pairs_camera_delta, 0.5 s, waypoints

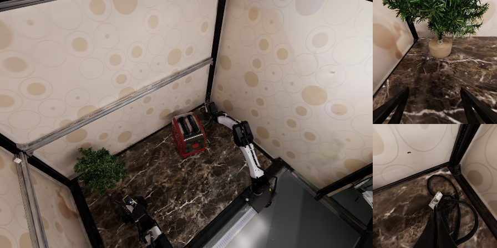R 161 -82 1428, -18 -14 97, 97 -17 16, 5. L -317 448 977, -71 -18 68, 65 -53 55, 95. Camera 1133, 1 -61 -80

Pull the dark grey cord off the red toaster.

R: position x=+10 y=+16 z=+10 rotation rx=-3.1 ry=+1.8 rz=-0.4 grip=-5 | L: position x=+0 y=+0 z=+0
